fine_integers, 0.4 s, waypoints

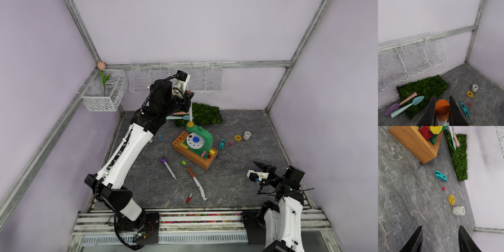R 221 -284 129, 78 45 -43, 57 -25 78, 42. L 407 47 462, 78 -57 -25, -59 -81 2, 14. Camera -113 59 888, 63 -1 -78, -2 -100 0
22082,-28447,12925,17283,17242,14977,4227,40666,4670,46207,21068,-6701,16305,1402

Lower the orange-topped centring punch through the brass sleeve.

22075,-28440,12911,17289,17241,14980,4260,40980,4340,44492,21088,-6716,16291,1288
